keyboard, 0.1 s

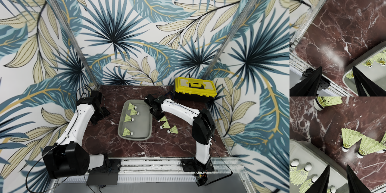R 104 705 360, 7 98 17, 61 9 -79, 40. L -289 639 302, -11 99 12, 71 0 71, 74. Camera 798, 1 78 62, 100 -2 0

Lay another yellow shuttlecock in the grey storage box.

R> f1 w1 e1 x1
